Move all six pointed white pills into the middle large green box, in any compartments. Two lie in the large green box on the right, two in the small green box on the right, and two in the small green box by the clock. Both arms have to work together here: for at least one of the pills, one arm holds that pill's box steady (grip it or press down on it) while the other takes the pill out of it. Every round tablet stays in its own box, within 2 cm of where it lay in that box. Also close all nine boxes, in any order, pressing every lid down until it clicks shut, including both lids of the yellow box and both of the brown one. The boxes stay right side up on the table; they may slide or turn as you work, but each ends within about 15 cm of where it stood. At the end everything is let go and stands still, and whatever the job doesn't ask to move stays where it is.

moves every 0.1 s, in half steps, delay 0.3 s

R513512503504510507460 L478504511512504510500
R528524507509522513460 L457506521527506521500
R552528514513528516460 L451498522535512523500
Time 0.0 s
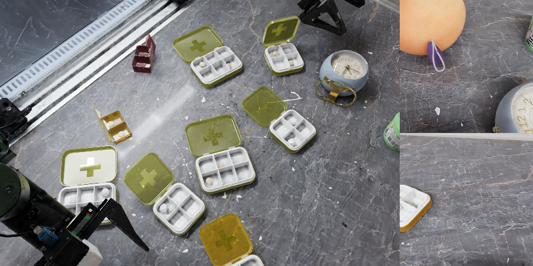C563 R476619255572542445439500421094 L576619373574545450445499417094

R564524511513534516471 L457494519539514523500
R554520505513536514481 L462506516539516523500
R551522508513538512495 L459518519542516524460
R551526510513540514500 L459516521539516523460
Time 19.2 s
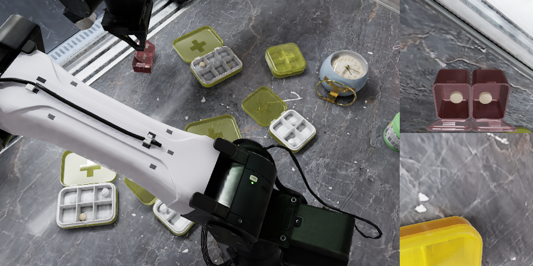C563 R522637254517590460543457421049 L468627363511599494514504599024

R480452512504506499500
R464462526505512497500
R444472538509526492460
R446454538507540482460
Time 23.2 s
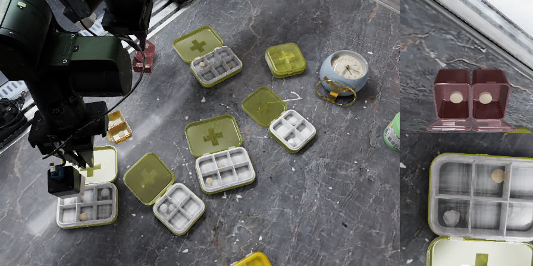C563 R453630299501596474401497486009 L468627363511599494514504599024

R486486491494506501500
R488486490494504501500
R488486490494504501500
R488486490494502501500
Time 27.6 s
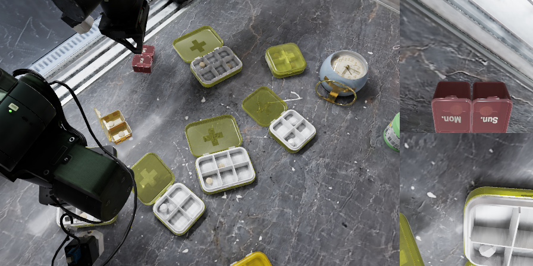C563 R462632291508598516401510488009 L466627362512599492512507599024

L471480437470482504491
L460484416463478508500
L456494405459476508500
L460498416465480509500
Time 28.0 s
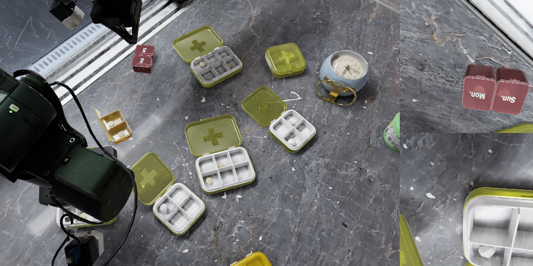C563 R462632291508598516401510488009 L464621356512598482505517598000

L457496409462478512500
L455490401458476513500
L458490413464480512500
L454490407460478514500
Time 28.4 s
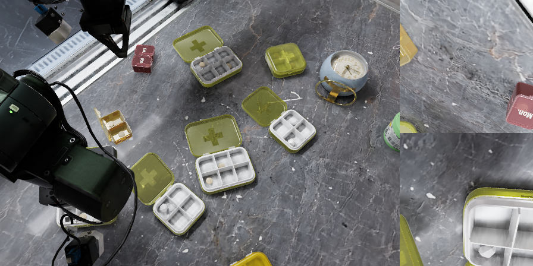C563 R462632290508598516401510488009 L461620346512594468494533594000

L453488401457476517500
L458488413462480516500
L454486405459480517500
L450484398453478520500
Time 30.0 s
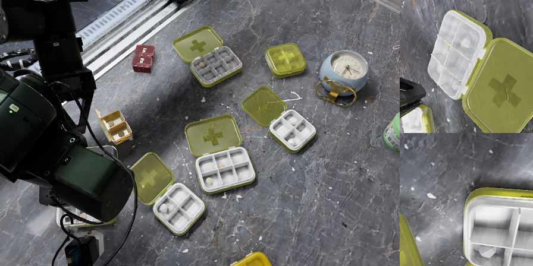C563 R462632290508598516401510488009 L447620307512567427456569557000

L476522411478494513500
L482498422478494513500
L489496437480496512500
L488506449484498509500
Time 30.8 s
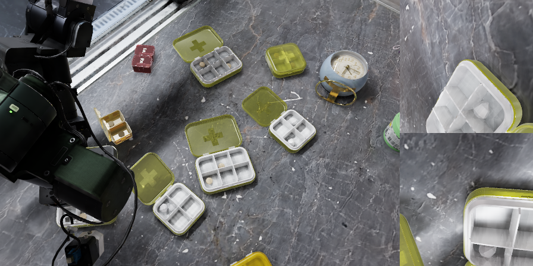C563 R462632290508598516401510488009 L445631292512561422449572548000

L485508475487502507500
L485518477489500506500
L485518479491500506500
L488522480491500506500
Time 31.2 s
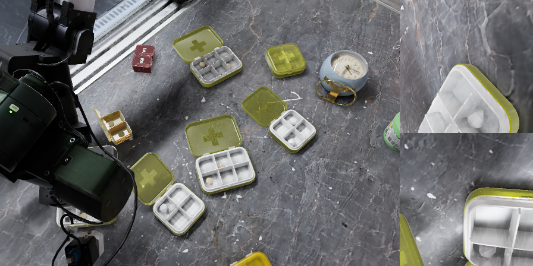C563 R462632290508598516401510488009 L444632292512560421449572548000

L488518480491500506500
L488518480489500506500
L488514480489500506500
L488518482491500506500
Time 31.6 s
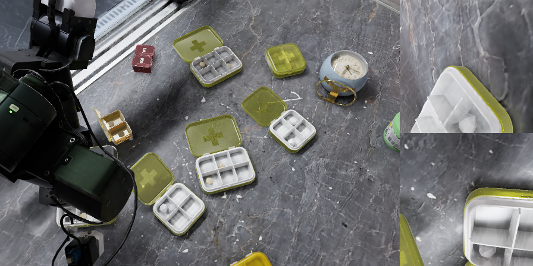C563 R462632290508598516401510488009 L444635291512561421450572548000

L489522484491500506500
L491522486493500506500
L491520487493500506500
L492520489495502503500
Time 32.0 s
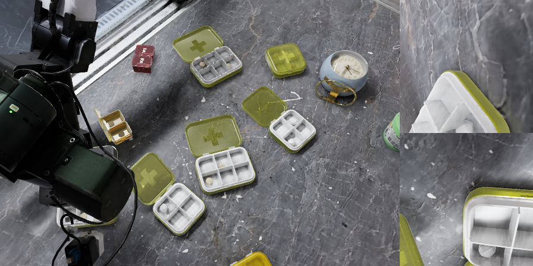C563 R462632290508598516401510488009 L444636291512559420449572547000

L492520491
L492520491
L492520491
L494518493
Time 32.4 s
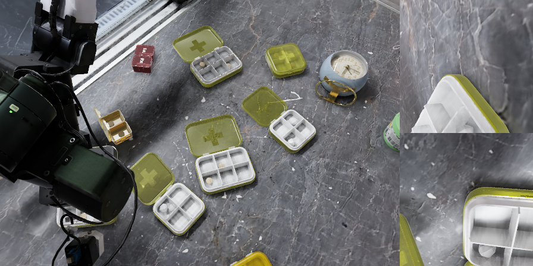C563 R462632290508598516401510488009 L443636290511559420449572546000

L496518499
L498516502
L501514506
L502514508506500499500
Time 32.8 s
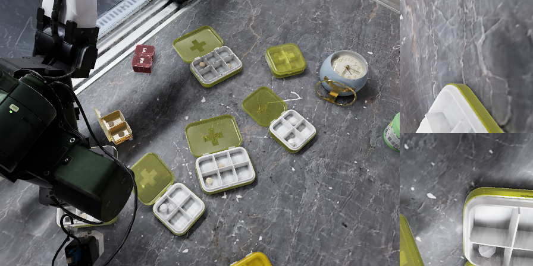C563 R462632290508598516401510488009 L443636288510556417447573543000

L502514508506500499500
L502514508506500499500
L502514508506500499500
L502514508
L502514508
L502514508
L501512506
L501512506
R496518501501500506500 L501512506
R492538502505500513500 L501510506
R487550505508500519500 L501510504
R485550505508500519500 L501510504
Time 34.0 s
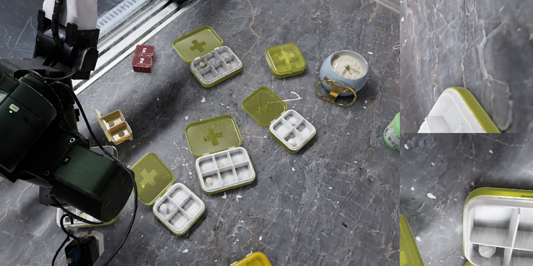C563 R462632290508598516401510488009 L443636288510555417447573542000

R485538505505500515500 L501510504
R487528505504500511500 L501510504
R490514502502500508500 L501510504
R492506502 L501510504
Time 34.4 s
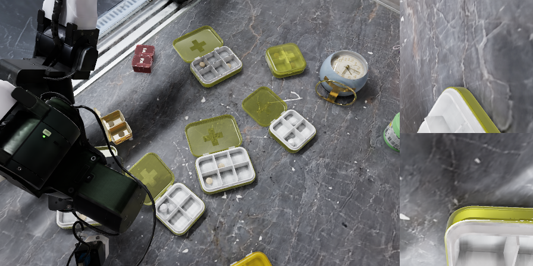C563 R460640291499598521401501488009 L443636288510555417447573542000

R494500501 L501508504
R496500501 L501510504
R496500501 L501508504
R494500501 L501510504
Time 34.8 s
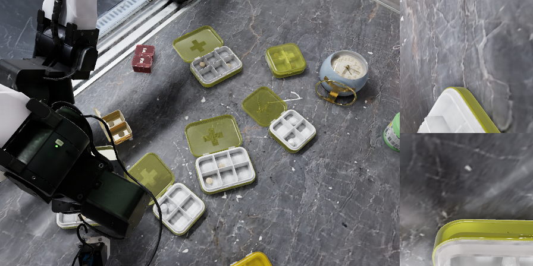C563 R460642291497598521401499488009 L443636288510555417447573542000

R498500502500500500507 L501508504
R503500505502500498507 L501508504
R505500505 L501510504
R507500505 L501510504
R505506505504500497500 L501510504
R501514506504500501500 L501508504
R498526509507500505500 L501508504
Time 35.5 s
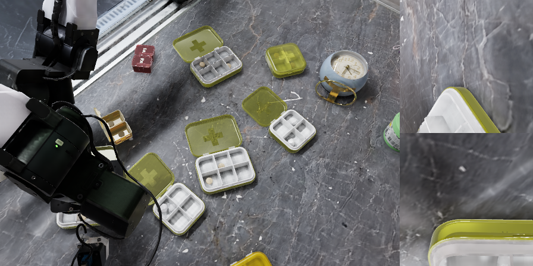C563 R459642291496598521401498488015 L443636288510555417447573542000

R494536511508500509500 L501510504
R496528509507500507500 L501510506
R494526509505500505500 L501510506
R493526507 L501510504
R496526509 L501508504
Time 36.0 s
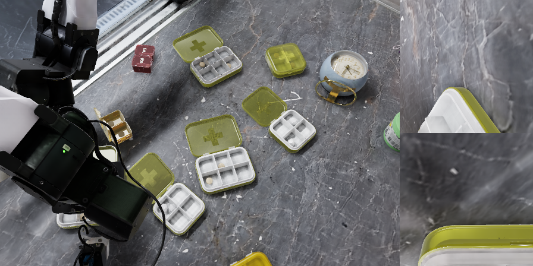C563 R459643292492597523401495488015 L443636288510555417447573542000

R496526509505500503492 L501508504
R496526509505500503492 L501508504
R495524507504500501495 L501508504
R495524507 L501508504
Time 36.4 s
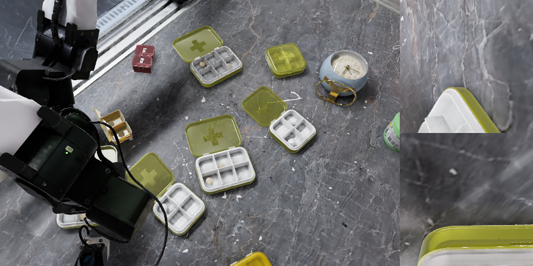C563 R459644292492597524401495488012 L443636288510555417447573542000

R495524507 L501508504
R502504502499500494490 L501508504
R512482498495500485490 L501508504
R511462496490500482490 L501508504
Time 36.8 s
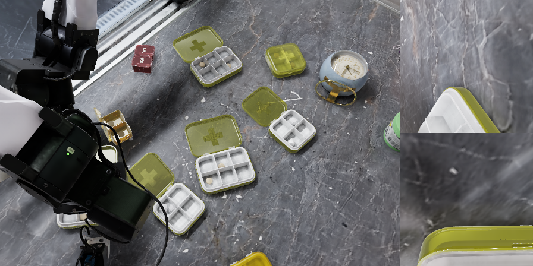C563 R459644292492597524401495488012 L443636288510555417447573542000

R509442494487500478490 L501508504
R511432494487500474490 L501510504
R509434496487500474490 L501508504
R500500500500500500490 L500500500500500500500
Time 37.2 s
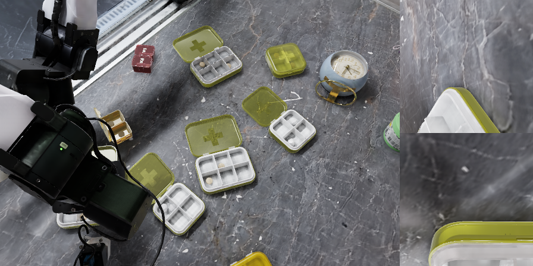C563 R461640291499598520401501488011 L443636288510555417447573542000

R500500500500500500490
R498510500
R502492500
R502490500
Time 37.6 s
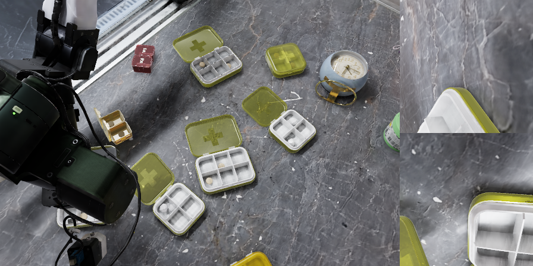C563 R463635290505598517401507488011 L443636288510555417447573542000

R502490500
R500474502496500491490 L500504502
R499458504493498485490 L503508504504500497500
R499462504493498487490 L503508504
R495476505496500491490 L500496500500500500500
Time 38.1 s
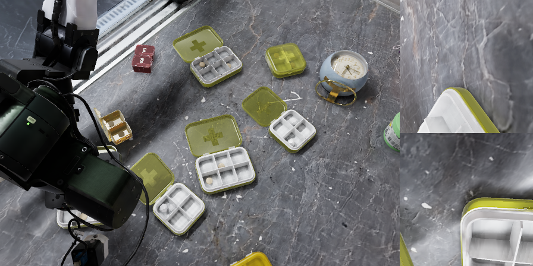C563 R463634290506598517401508488011 L443636288510555417447573542000

R491494506 L499488496496500501500
R489498506500500500490 L499480494
R491496508 L498474490493500504500
R491496506500500498490 L498470488493500504500
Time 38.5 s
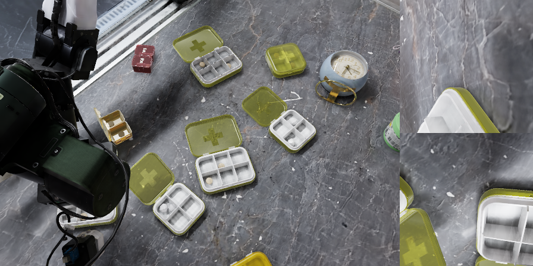C563 R464628289513598513402515488011 L443636288511556418447573543000

R491496506 L495464487491500504500
R491496506500500498490 L495458485489500504500
R491496506 L494452483487498505500
R491498506 L494452483487498505500
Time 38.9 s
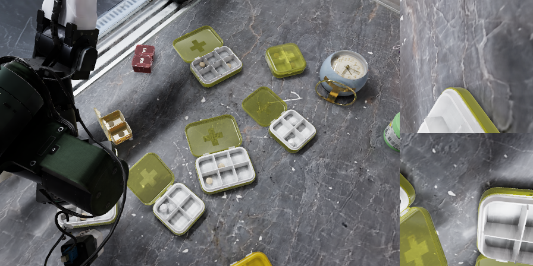C563 R464627289514598513402516488011 L443636288511556418447573543000

R491500508 L494452483487498505500
R491500508 L494452483487498505500
R491500506500498500504 L494452483487498505500
R491500506 L495456485487498505500
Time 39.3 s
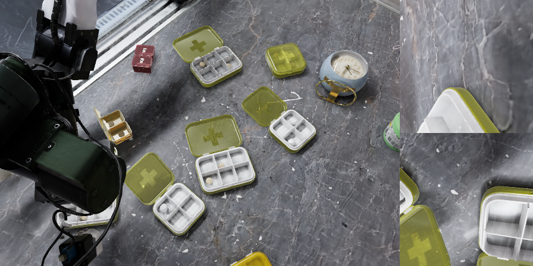C563 R464627289515598512402516488011 L443636288511556418447573543000

R491500506500500500490 L495456485487498505500
R493502506 L495458485487498505500
R495504503500500500504 L495458485489500504500
R496504503 L495458485489500504500
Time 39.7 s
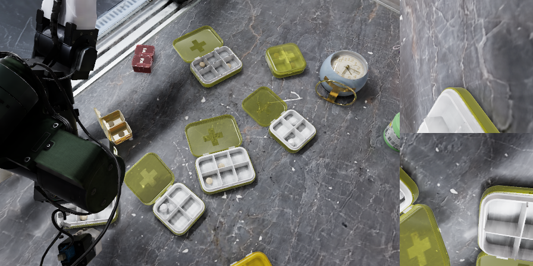C563 R464626289515598512402517488011 L443636288511556418447573543000

R498502500500500500490 L495460485489500506500
L495460487489500506500
R502498500500500500504 L495462487489500504500
L495466487489500504500
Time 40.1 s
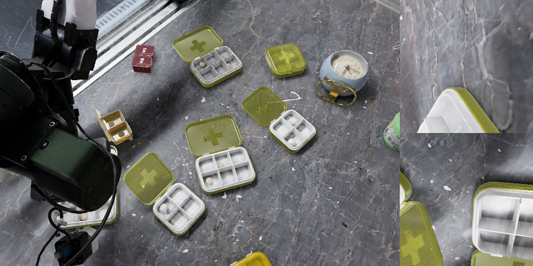C563 R463627290515598512402516488011 L443636288511556418447573543000

R502498500500500500490 L496476489491500504500
L498486492494500501500
R504498499500500498504 L501494494
L501496496
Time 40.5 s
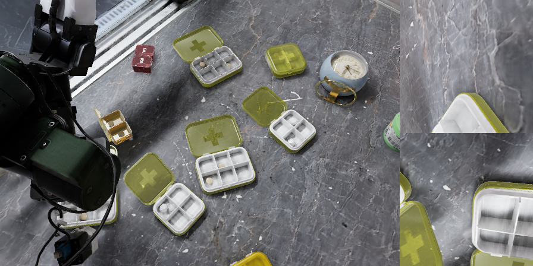C563 R463627290515598512402516488011 L442632287509553416445573541000

R504498499500500498490 L502498498
hold
R502500500500500500504
hold
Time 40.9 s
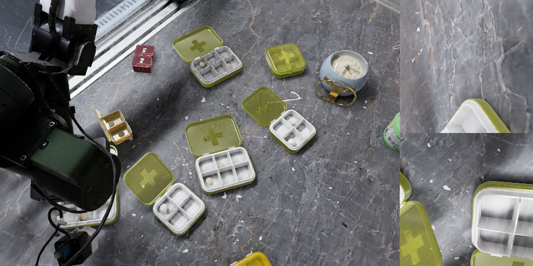C563 R463627290515598512402516488011 L442631287509552415445574540000

R530492506495498495490 L505488515507498496500
R560484512492496491490 L506474531513500493500
R566482511490496490504 L507472535515500493500
R577490509487496488500 L501472545513500495500
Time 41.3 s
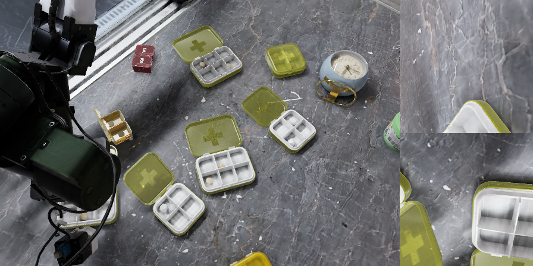C563 R463627290515598513402516488011 L442631287509552415446574540000

R579502508488498490490 L501490553513498495500
R591504514486496491490 L501506563513498495500
R573502506488498490504 L500522559513498493500
R575500505488500490500 L509514553514492499500
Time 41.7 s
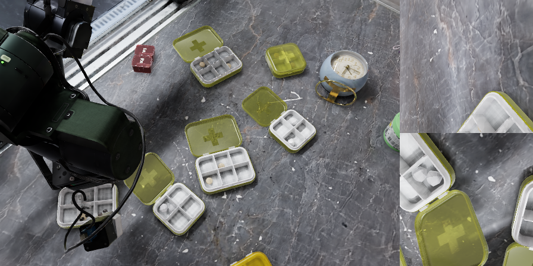C563 R473624294519598509404521482011 L443621289509553416446574540000

R579502506488500490490 L518500547513486505500
R595502513485498489490 L527488550515480511500
R573504509488498490504 L523494542514482507500
R571506510488498490500 L526508548513480512526
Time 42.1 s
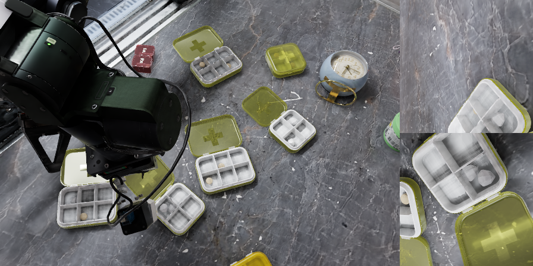C563 R485624297523597506405524479011 L442619295509555417445572542000

R578510511488498490490 L532522555513478516526
R593514518487496488490 L538526564512474520518
R572512514490496490504 L529522551511478514500
R550536506493500493500 L533520561508474519500
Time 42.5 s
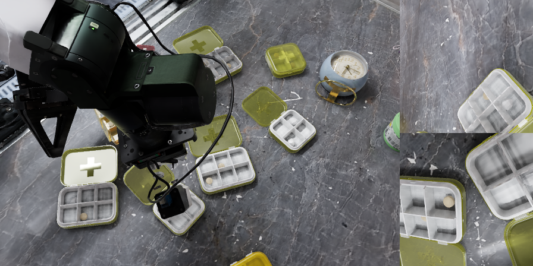C563 R495624301527596502407526475011 L445613299511557419436567538024

R536558499495502497490 L544526573509468525500
R530556498 L540532567510472518500
R520544498496500501504 L541526569509470523500
R512522498 L545528572507466525500
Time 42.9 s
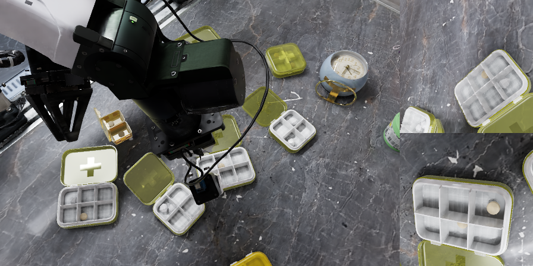C563 R504627303530595501408529472011 L450613306514559421425558531025

R507514496496500499490 L540534567510472518500
R505516497 L543528571508468521500
R505516497496500501504 L546528576509464525500
R502516498 L543534571510470518500
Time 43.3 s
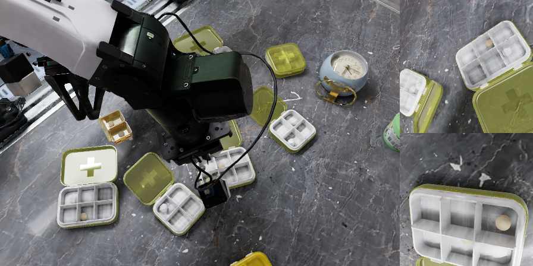C563 R506631304530595501408529472011 L457612315516562423414548520025

R500516498496500503490 L546532574510466518500
R498508498 L549534578510464520500
R498504500498500500504 L544538573511470514500
L547534578511468516500
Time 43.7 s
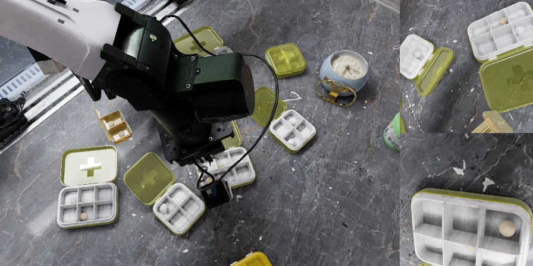C563 R507632303530595499408529472011 L463612323518564425406534506025

R498502500500500500490 L549534582510464518500
L545536572511470514500
R500500500500500500504 L549534578511466514500
L552536583509462516500
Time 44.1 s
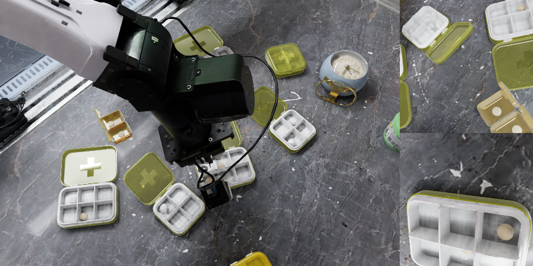C563 R507633303530595499408528472011 L468612331520566428403523494025

R500498500502500500490 L548538576513468512500
L551536581511466512500
R500498500500500500504 L556536582511462514500
L550540575512468510500
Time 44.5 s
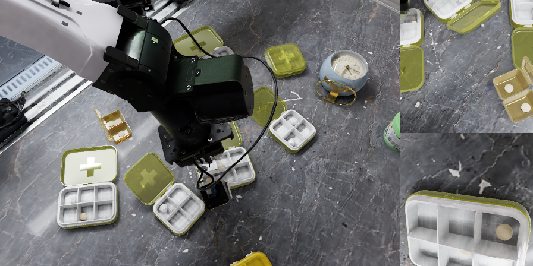C563 R506633303530595499408528472011 L474612340522568430403511479025

R500498500502500500490 L553534577509464513500
L553534581508460517500
R500498500500500500504 L556558582507462515500
L549574572507468513500
